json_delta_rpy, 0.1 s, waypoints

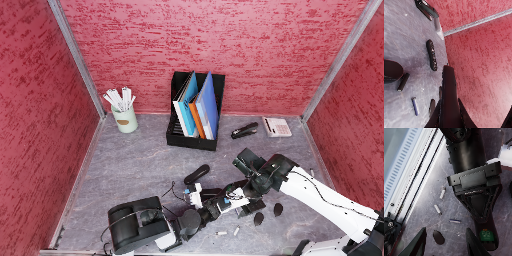R 149 -81 185, -16 34 -93, 91 41 0, 52. L 205 -44 118, 65 -75 -11, -16 -28 95, 20. Camera -111 81 910, 65 -1 -76, -1 -100 1

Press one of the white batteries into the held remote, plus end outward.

{"right": {"position": {"x": -28.7, "y": 15.7, "z": -19.6}, "rotation": {"roll": -1.0, "pitch": -0.5, "yaw": -8.2}, "grip": 0.46}, "left": {"position": {"x": 30.2, "y": 29.8, "z": -10.0}, "rotation": {"roll": -11.2, "pitch": 15.3, "yaw": 12.9}, "grip": 0.00}}
